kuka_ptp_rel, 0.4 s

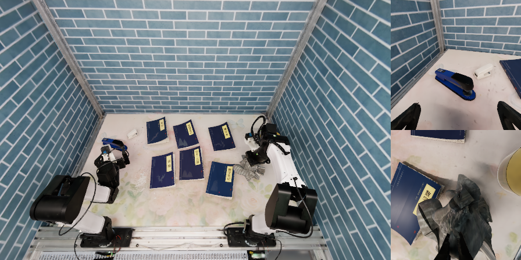R joints -11 82 67 -61 -8 -25, 294 -334 140, 25 10 -96, 28 -96 -3, 9. L joints -3 88 11 67 -22 -2, 353 346 118, 93 32 -17, 32 -95 -3, 94. Camera -134 -58 887, 64 -1 -77, -1 -100 1

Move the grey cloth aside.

R: PTP_REL {A1 -12.32, A2 -2.11, A3 -3.08, A4 0.57, A5 -0.99, A6 -2.68}
R: GRIP(0.0)
L: GRIP(94.3)
